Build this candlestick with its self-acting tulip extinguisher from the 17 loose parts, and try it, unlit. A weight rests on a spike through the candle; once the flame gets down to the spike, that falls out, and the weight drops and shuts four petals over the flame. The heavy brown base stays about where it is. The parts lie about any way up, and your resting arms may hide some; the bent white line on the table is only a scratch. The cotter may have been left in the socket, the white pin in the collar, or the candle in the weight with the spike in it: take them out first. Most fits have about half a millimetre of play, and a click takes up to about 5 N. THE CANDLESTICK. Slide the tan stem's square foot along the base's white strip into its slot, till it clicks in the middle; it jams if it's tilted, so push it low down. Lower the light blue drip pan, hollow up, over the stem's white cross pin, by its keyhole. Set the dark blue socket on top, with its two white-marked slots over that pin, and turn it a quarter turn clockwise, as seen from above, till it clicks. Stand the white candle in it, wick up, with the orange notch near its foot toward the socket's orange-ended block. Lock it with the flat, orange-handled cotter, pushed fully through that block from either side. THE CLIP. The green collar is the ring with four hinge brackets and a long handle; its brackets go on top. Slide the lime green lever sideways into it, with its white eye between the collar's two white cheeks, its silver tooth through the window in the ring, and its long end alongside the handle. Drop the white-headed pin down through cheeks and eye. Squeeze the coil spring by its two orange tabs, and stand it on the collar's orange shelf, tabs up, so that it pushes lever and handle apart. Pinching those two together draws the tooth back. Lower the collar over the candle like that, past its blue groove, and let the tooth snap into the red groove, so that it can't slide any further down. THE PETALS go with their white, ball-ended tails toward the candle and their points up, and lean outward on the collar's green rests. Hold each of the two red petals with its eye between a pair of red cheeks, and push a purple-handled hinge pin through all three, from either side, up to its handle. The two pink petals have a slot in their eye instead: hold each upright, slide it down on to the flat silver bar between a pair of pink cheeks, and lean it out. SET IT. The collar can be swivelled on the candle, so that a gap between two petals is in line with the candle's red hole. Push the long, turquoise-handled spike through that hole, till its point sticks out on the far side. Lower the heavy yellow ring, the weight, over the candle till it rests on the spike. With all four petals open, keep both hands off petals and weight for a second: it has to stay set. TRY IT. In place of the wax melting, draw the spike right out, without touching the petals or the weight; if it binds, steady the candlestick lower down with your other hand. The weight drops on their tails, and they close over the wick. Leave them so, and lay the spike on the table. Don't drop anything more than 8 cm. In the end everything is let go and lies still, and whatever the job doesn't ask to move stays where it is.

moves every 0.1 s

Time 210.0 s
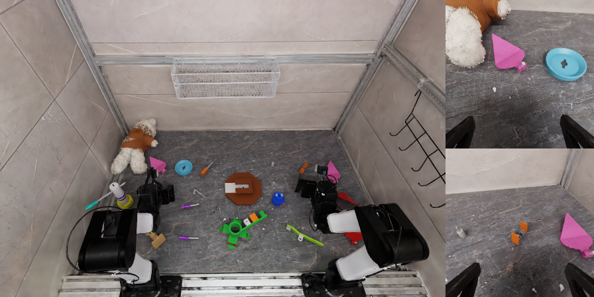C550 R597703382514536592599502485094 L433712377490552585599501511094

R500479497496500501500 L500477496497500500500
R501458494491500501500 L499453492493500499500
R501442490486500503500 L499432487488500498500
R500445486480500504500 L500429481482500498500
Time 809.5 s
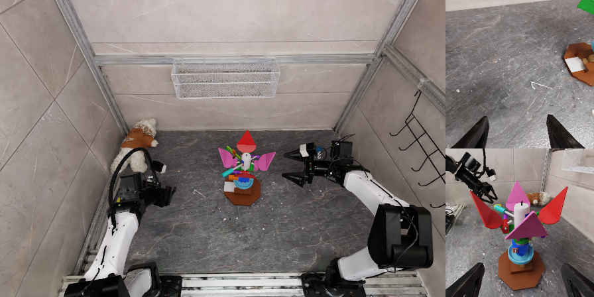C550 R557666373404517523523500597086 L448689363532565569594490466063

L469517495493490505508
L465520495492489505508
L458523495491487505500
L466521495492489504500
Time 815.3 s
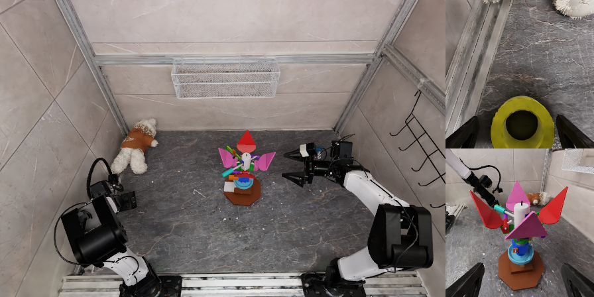C550 R557666373404517523523500597086 L395722365486582555597499525084

L504504499
L504504499
L503504499
L501502500
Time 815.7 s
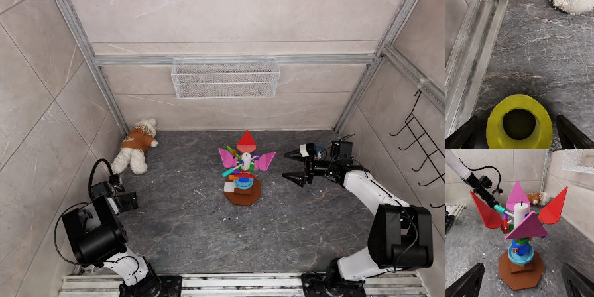C550 R557666373404517523523500597086 L396723365486582555597499525084

hold
hold
hold
hold
hold
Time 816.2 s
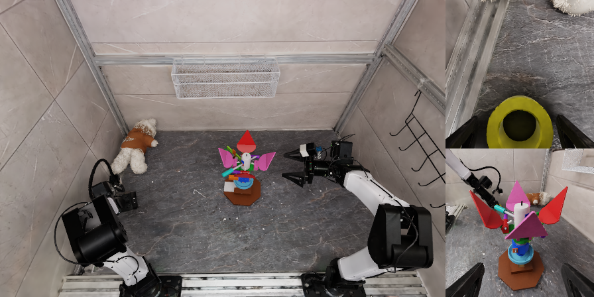C550 R557666373404517523523500597086 L396723365486582555597500525084

L501500499500500500461
L501500499500500500461
L500500499500500500480
L500500499500500500486
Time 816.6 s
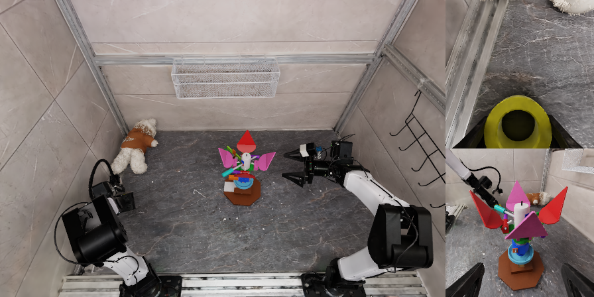C550 R557666373404517523523500597086 L396723365486582556597500525061

L500500499500500500486
L500500499500500500486
L500488500
L501476500
L514462511499504499490
L526448526500508499490
L536436540504512500490
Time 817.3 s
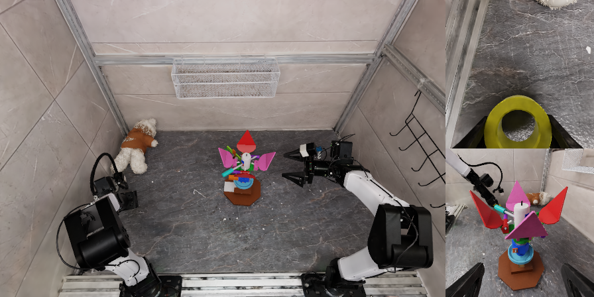C550 R557666373404517523523500597086 L403719366492586550598498519061

L540430545506513500490
L543431536506512500490
L546434529504512499490
L550435520504512499490
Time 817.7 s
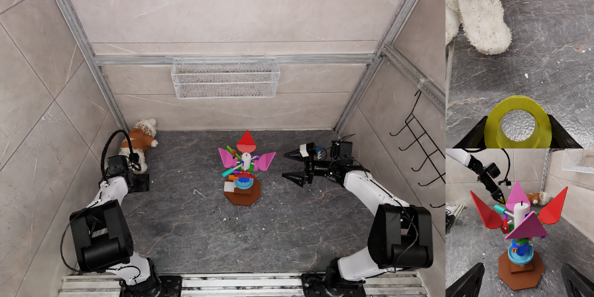C550 R557666373404517523523500597086 L418704378501586551600497503061

L551433516504511499490
L552431510505511499490
L552429506505511499490
L552429501505510499490
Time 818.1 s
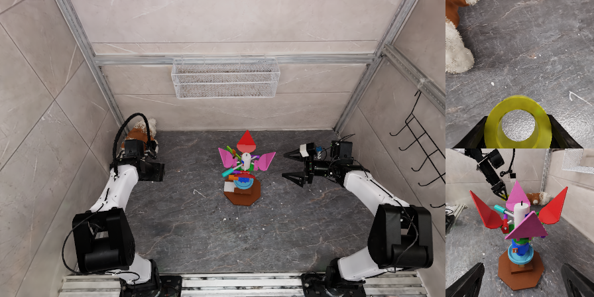C550 R557666373404517523523500597086 L437690381510587549599495488061

L552429496505510498490
L552429497505508499490
L552429500506507499490
L552430505507504500490
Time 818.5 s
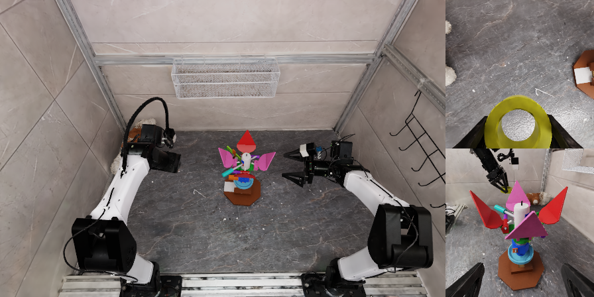C550 R557666373404517523523500597086 L456672381516586549597496475061

L551436509506502500490
L551445508505500501490
L551449505505499501490
L545456501505498500490
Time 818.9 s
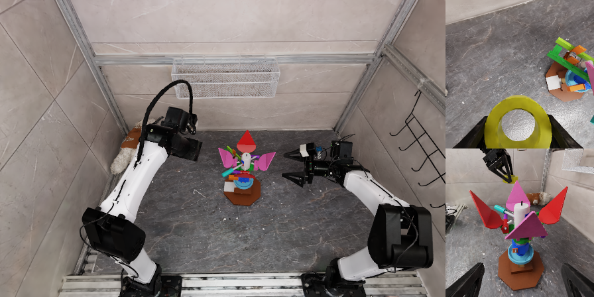C550 R557666373404517523523500597086 L476658383519585550595498468061

L539461500506497499490
L533466500506496498490
L520473502505496498490
L523475503506497497490
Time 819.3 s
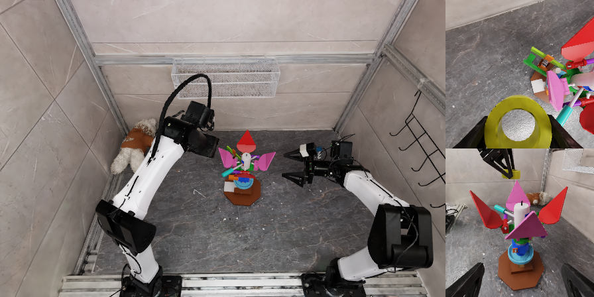C550 R557666373404517523523500597086 L488653382519585550594498467061

L528475502506498496490
L537474503507498496490
L532475503507499495490
L531479502507499495490
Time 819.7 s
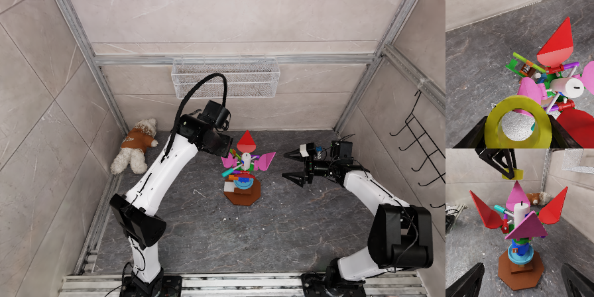C550 R557666373404517523523500597086 L500652381521584549593497465061

L530481502506498496490
L536481503507498496490
L530480504507498496490
L528487503506499497490
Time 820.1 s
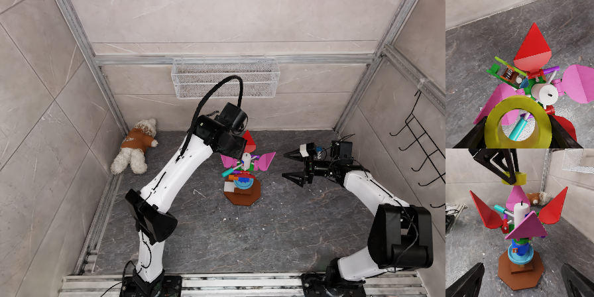C550 R557666373404517523523500597086 L510653381523584549593497463061

L523491505506498498490
L522492507506498499490
L522492507506498498490
L519489507506498498490
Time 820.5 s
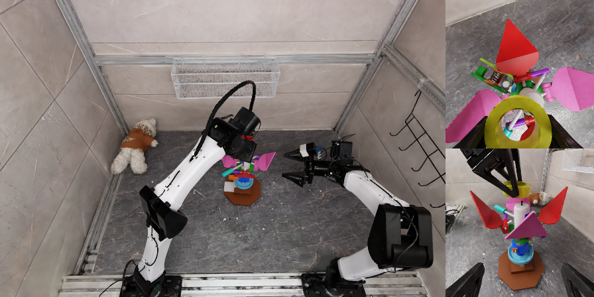C550 R557666373404517523523500597086 L518657380521585547592498462061

L512487507507498497490
L507485508507498497490
L505485508507498497490
L506488508507498497490
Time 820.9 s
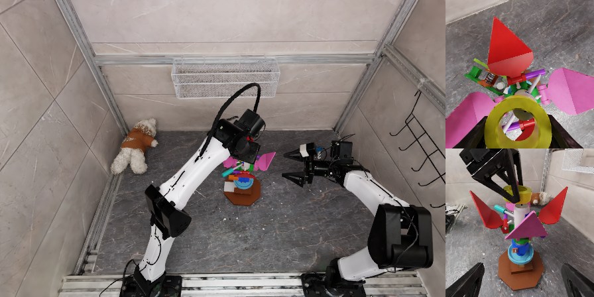C550 R557666373404517523523500597086 L521659380520586547592499462061

L507490508507498497490
L509491508507498497490
L508490509507498497490
L507486509507498497490
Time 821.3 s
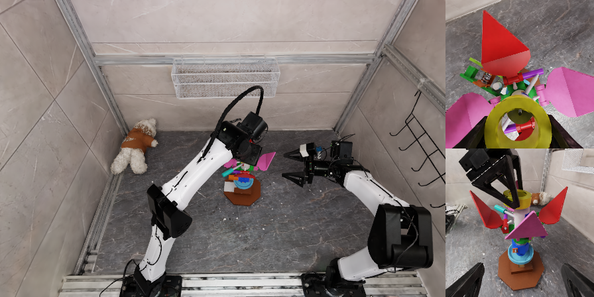C550 R557666373404517523523500597086 L523661380520586547592500461061

L505486510507498496490
L504485510507498496490
L503484509507498496490
L502484508507498497490
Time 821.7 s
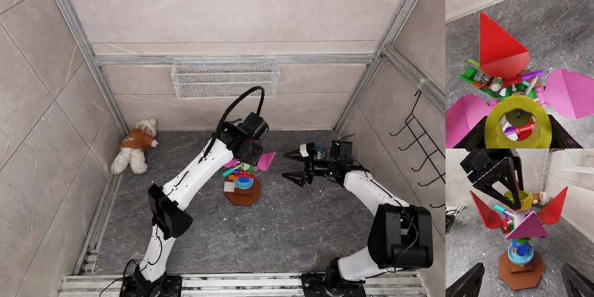C550 R557666373404517523523500597086 L524662380520586547592500462061

L502484508507498497490
L502485507506498497490
L502486505505499497490
L502488503504499497490
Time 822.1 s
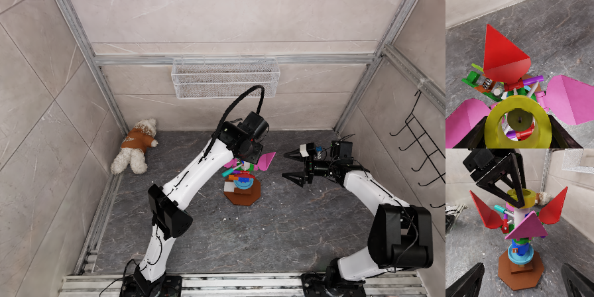C550 R557666373404517523523500597086 L524660382520584551593501463061

L501489502503500498490
L500492500
L500493500
L499497499
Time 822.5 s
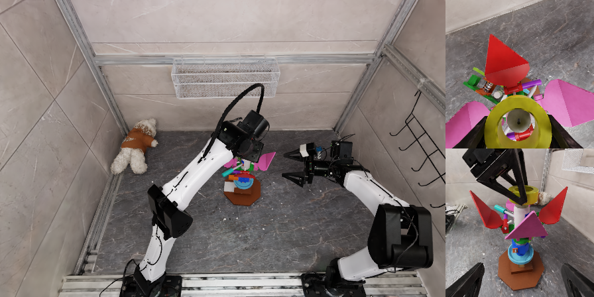C550 R557666373404517523523500597086 L524658383521582553593500463061

L499498499
L498500498
L498501498
L499501498
L499501498
L499501498
L499501498
L499501498
L499501498
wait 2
L499504498500500499490
L499507498500499499490
